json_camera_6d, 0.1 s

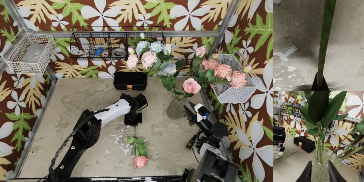R 261 74 773, -51 -73 45, 84 -53 10, 30. L -7 213 945, 13 66 74, 99 -10 -9, 1. Camera 899, 0 -62 -78
{"right": {"position": [0.261, 0.074, 0.773], "rotation": [-0.170, -0.431, -0.886, 0.841, -0.532, 0.098], "gripper": 0.030}, "left": {"position": [-0.007, 0.213, 0.945], "rotation": [-0.010, -0.742, 0.671, 0.991, -0.097, -0.093], "gripper": 0.001}}

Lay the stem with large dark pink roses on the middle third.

{"right": {"position": [0.261, 0.074, 0.774], "rotation": [-0.165, -0.436, -0.884, 0.844, -0.526, 0.102], "gripper": 0.030}, "left": {"position": [-0.009, 0.216, 0.945], "rotation": [-0.010, -0.731, 0.682, 0.992, -0.094, -0.087], "gripper": 0.000}}
